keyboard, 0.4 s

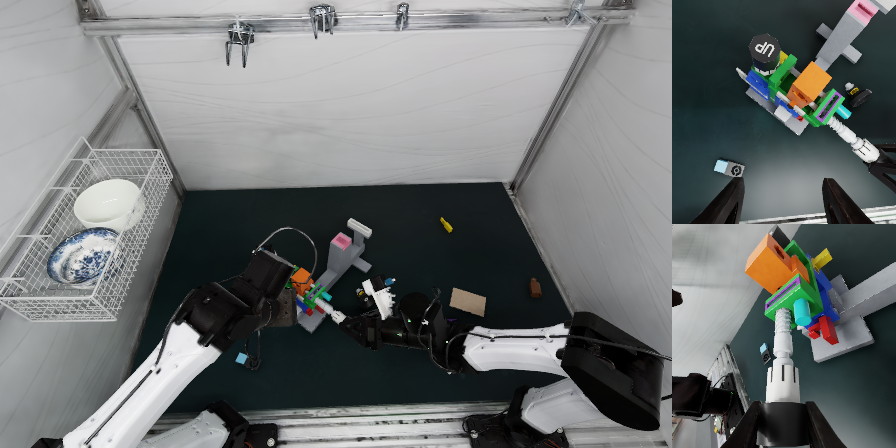R 24 748 334, -89 36 29, 46 70 54, 30. L -123 651 334, 9 84 53, 99 -10 -1, 59. Camera 875, 0 77 64, 100 1 0

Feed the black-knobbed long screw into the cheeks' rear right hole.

R> a7 w6 x13 L> x1
